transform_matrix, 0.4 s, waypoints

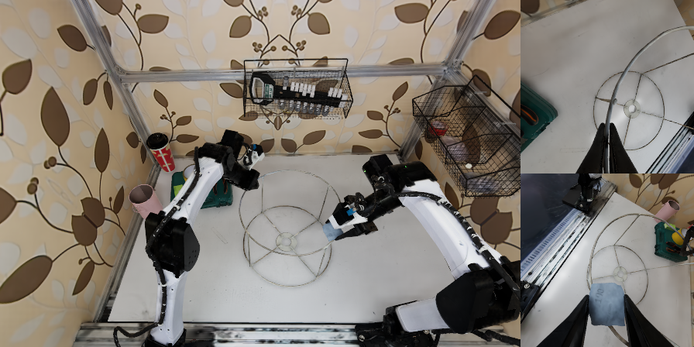R 221 -161 250, -5 71 -70, 93 30 23, 43. L 443 40 192, 19 -48 -86, -66 -71 25, 4. Camera -107 42 879, 66 -3 -75, -9 -100 -4
right matrix: -0.373 0.927 -0.052 0.221 0.641 0.297 0.708 -0.161 0.671 0.230 -0.705 0.250; gripper: 0.043
left matrix: 0.728 -0.659 0.188 0.443 -0.519 -0.710 -0.476 0.040 0.447 0.248 -0.859 0.192; gripper: 0.004

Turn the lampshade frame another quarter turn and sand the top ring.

right matrix: -0.375 0.926 -0.051 0.222 0.636 0.296 0.712 -0.160 0.674 0.235 -0.700 0.251; gripper: 0.000
left matrix: 0.725 -0.661 0.192 0.443 -0.509 -0.703 -0.497 0.037 0.463 0.263 -0.846 0.196; gripper: 0.000
